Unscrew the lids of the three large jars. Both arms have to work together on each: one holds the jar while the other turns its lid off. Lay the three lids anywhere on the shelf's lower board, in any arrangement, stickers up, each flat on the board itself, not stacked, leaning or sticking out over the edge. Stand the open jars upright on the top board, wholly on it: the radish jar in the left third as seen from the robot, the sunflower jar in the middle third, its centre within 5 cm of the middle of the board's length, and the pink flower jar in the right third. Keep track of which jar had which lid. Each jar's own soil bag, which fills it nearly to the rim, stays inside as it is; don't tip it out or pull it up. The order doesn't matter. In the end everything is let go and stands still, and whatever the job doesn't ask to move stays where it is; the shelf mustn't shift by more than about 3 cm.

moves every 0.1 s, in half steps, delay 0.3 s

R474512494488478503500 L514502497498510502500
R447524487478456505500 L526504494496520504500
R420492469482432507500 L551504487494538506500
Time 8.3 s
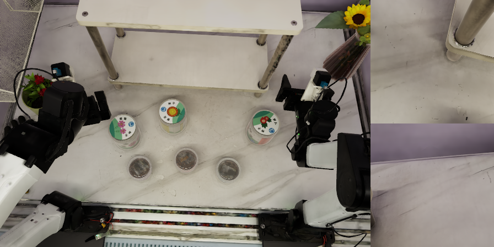C569 R585688360509519598599505490093 L438671334496571571598490515093

R409456453492418506500 L573506482494554508500
R392426428508408506500 L593504476494566508500
R376420407516404505500 L605504474495572510500
R365444386516404505500 L609502475497576510500
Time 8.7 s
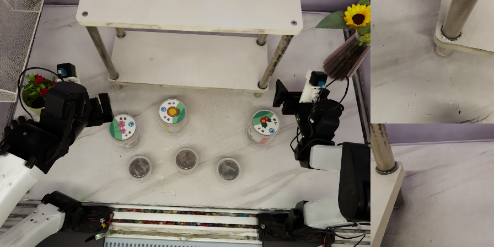C569 R577686356486525596599509513093 L444671333504572570600492502093

R362470368512408503500 L611494475501576510500
R366486366508412504500 L609486479502574508500
R368486372508416504500 L611482479504572506500
R379486391508426504500 L597484482504562506500
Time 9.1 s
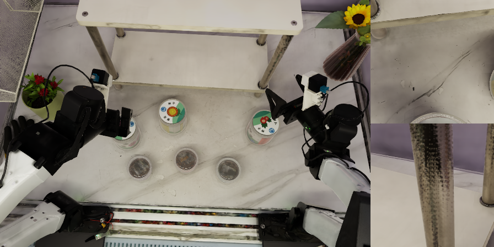C569 R560672342446512583584506554093 L459675328524576561595496468093

R394492406506438502500 L585486485504554504500
R428500438502460500500 L560484492502534502500
R454502463500478500500 L540484500502520500500
R479506481498490500500 L522484503502510498500
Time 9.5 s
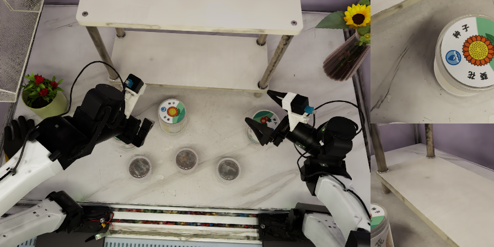C569 R542669326418506557558502582093 L473675325538578550580500440093

R489510491 L514484503504506498500
R498510494 L512484501504504498500
R498508494 L510484501504504498500
R498508494 L510484503
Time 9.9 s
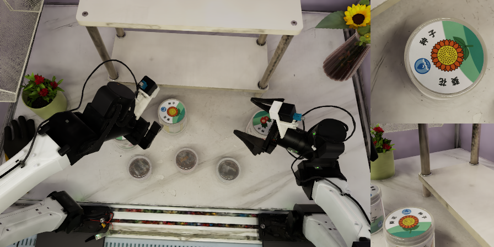C569 R536668321413505549550500587093 L477675325540579547576500435093

R498506496 L508484506
R498506496 L506486504
R498504496 L504492502
R498502498
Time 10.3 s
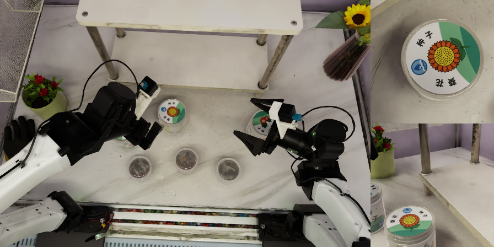C569 R536668321413505549550501587093 L478674325541578547575500434093

hold
hold
hold
L515494515506500494500
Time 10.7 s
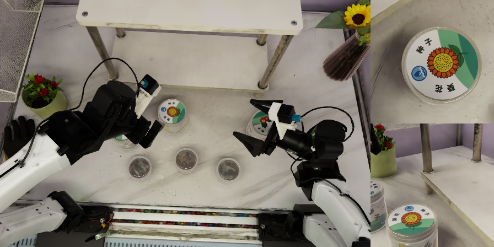C569 R536669321413506549549501587093 L478673325542578547575501434093

L530490532513498487500
L549510547517498483500
L559530555519498481500
L557574549511498489500
L551600543504498494500
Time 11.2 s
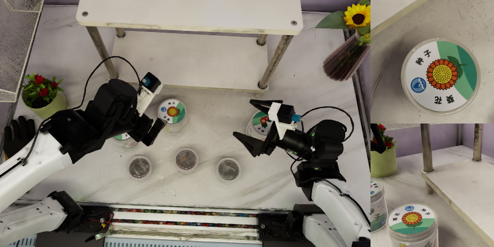C569 R536669321413506549549502587093 L482672328545573551574501433093

L538598534498498500500
L528590528494496504500
L517566521492496504500
L509554515492496506500
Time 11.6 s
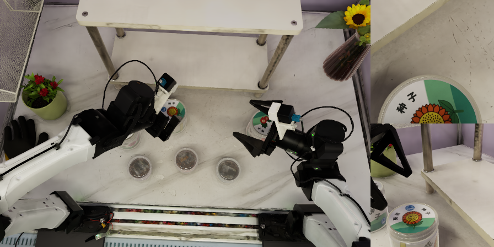C569 R536669321413506549549502587093 L491687335547573550573500432093

L503532512494496504500
L503516510496496502500
L500504508
L498502506
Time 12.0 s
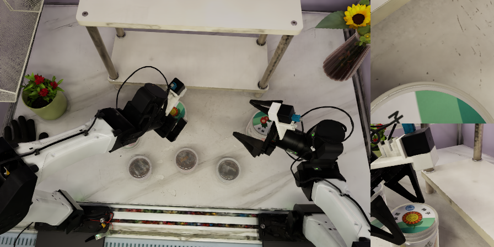C569 R536669321413506549549502587093 L493698337543577546573500431093

L494504504
L494506502
L494506502
L494506502
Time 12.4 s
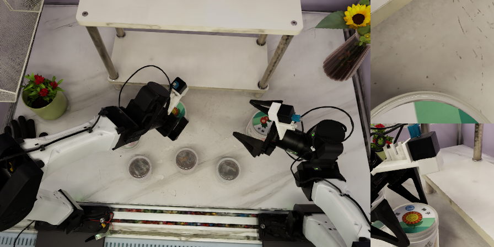C569 R536669321413506549549502587093 L494697337543577546573500431093

L494506502
L496504500
L498504500
hold
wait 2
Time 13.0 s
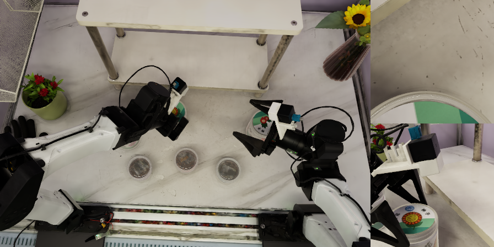C569 R536669321413506549549502587093 L494698337543578546573500432093

hold
hold
L496504496500500502460
L496506494498502504460
L495506478492512506460
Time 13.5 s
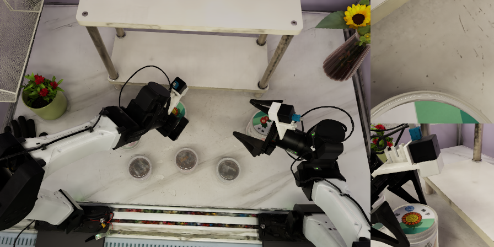C569 R536669321413506549549502587093 L494698337543578546573500432093

L494506464489522511460
R498492498506498500500 L495488442483550511460
R496486498510498499500 L493472422479576513490
R480480495518488501500 L491436414478600505490
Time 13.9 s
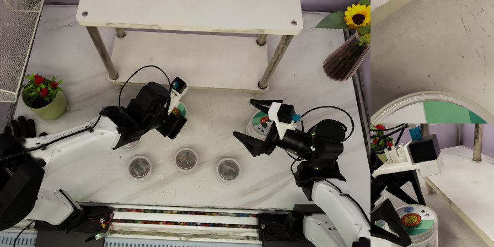C569 R536669321413506549549502587093 L494698337543578546573500431082

R463476490524480503500 L495400414484614493490
R441486485524468505500 L494374426491616483490
R427496482520460505500 L490368426497616476490
R417506479514454505500 L477392413499612478490
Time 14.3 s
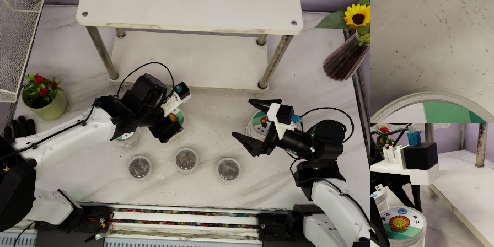C569 R533667320410503544544496590093 L492692331549584521545496411082

R414512477510454505500 L466422400499608482490
R414516477506452506500 L451458385495602486490
R414528477500454504500 L445472377493598488490
R423532483496458502500 L450476393493582488490
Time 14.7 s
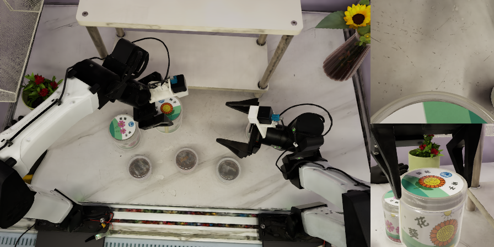C569 R520670317402501521521495598093 L490673327560580498497500400082

R431532486494464500500 L459476410493566490490
R451528493492478498500 L479478445493538490490
R468526498492488498500 L494480472491516490490
R486520499492496498500 L503482484491506490490
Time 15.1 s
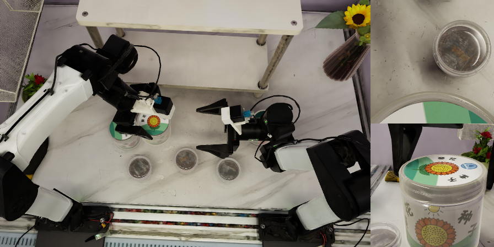C569 R505676315400500497497498600093 L482672316555580476459501409082

R496518500494498498500 L503482484490502493490
R500512500 L503482480490502493490
R502510500 L503482480490502493490
R502512500 L503484480490502493490
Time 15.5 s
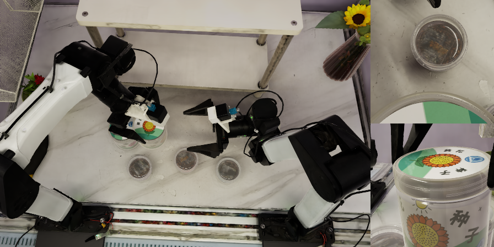C569 R501678315400500491491500600093 L481672315553580474453502412082

R502512500 L503484480490502493490
R502512500 L503484482492502492490
R502508500 L503488486494502492490
R502504500 L501492490496502494490
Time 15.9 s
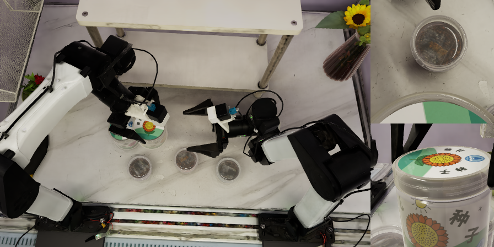C569 R501678315400500491491500600093 L481671315554580473453501412082

L502494494
L500496498
R502502498
hold
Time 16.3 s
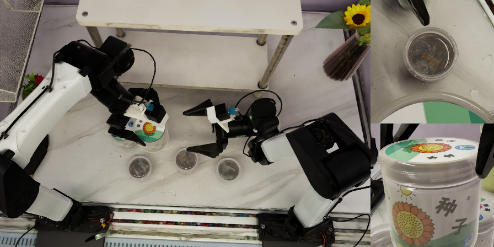C569 R501679315400500491491501600093 L481670313556577469452500412082

hold
hold
hold
hold
hold
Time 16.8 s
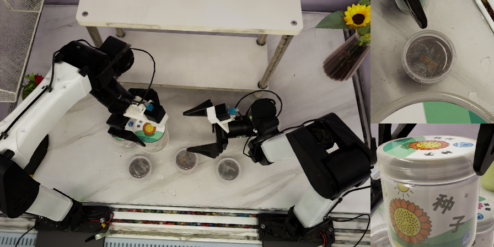C569 R501679315400501491491501600093 L481669313556577469452500412082

hold
R489502511500508498500
R477502519498514498500
R451504519498516498500
R429502518500514498500
R415500513500510498500
R412502509500506498500
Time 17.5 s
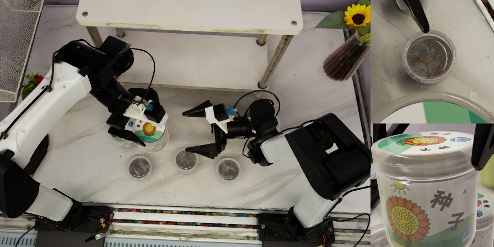C569 R499680315400502494494503600093 L481669313556577469452500412082

R426502506500504500500
R438502504502502500500
R450500505502502500500
R458498504504500502500
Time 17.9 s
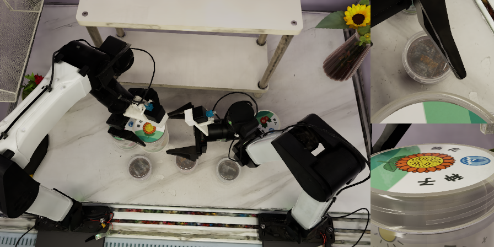C569 R485680313400502493493503600093 L481669313556577469452500412082

R466496504
R474498502504498502500
R484496503
R488496505
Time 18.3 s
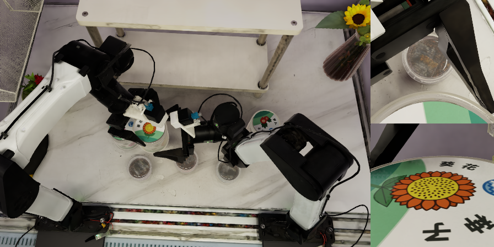C569 R479680312400502491491503600093 L481669313556577469452500412082

R490496505
R490496505
R490496505
R490496505
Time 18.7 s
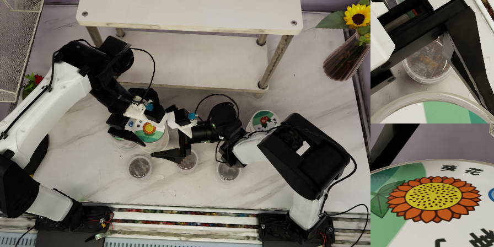C569 R479680312400502491491503600093 L481669313556577469452500412082

R492498502
R494502500
R498502500
hold
hold
